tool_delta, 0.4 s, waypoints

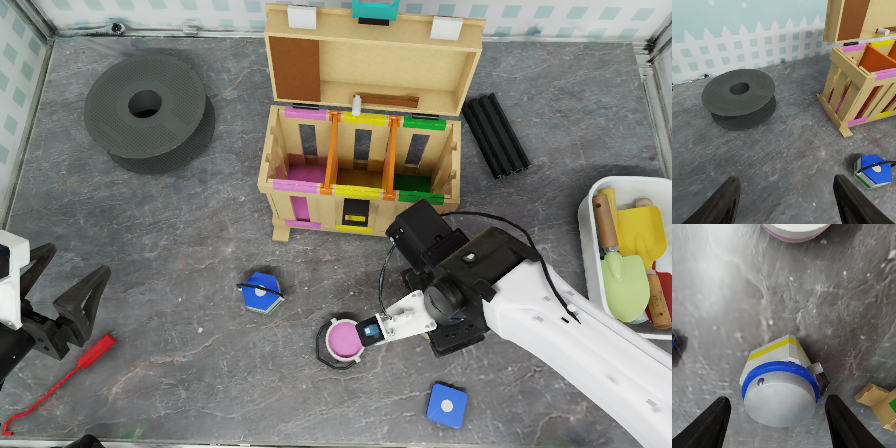R 133 670 102, 1 100 0, -35 1 94, 71. L -306 524 133, 34 41 85, 93 0 -37, 66. Camera 729, -1 94 33, 100 1 0

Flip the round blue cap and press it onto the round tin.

R500502504498500500501 L500500500500500500499
